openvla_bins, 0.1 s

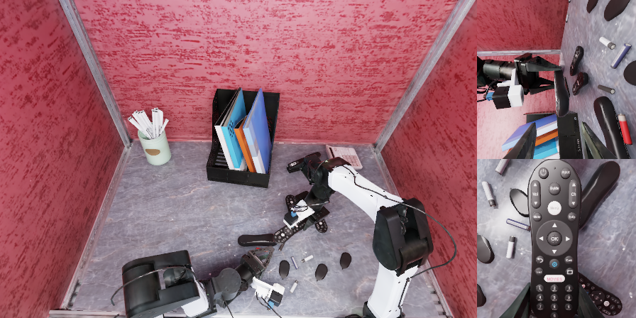R 206 208 884, -28 75 59, -60 -62 50, 45. L 89 286 797, 74 -41 52, -11 70 70, 50. Camera 910, 1 -65 -76

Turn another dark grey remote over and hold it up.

129 129 128 127 127 127 0 128 128 128 128 128 128 130
